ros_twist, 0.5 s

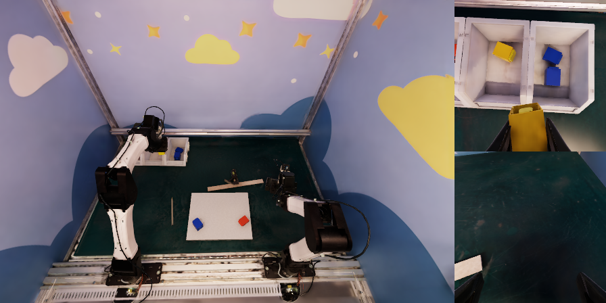R 368 -337 60, 77 -16 -62, -22 -97 -2, 97. L 531 270 156, 50 1 -87, 3 -100 0, 35. Camera -156 -26 891, 67 -5 -74, -4 -100 3

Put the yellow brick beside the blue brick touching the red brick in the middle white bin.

right_twist: {linear: {x: 0.000, y: 0.000, z: 0.000}, angular: {x: 0.00, y: 0.00, z: 0.00}}
right_gripper: {position: 0.097}
left_twist: {linear: {x: 0.066, y: 0.105, z: 0.005}, angular: {x: 0.01, y: -0.01, z: -0.03}}
left_gripper: {position: 0.030}
